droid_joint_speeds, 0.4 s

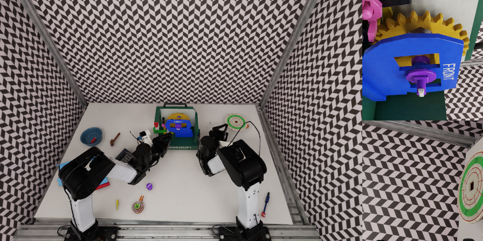R joints 26 115 42 76 67 76, 427 -269 147, 75 -66 1, -14 -17 -97, 55. L joints -39 110 40 66 -6 -83, 393 5 143, 83 -55 -7, -1 -14 99, 19. Camera -109 -52 870, 64 0 -77, 0 -100 0

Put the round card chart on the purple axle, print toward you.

[-0.06, 0.28, 0.10, 0.13, 0.08, 0.27, 0.41, 0.00, 0.00, 0.00, 0.00, 0.00, 0.00, 0.80]
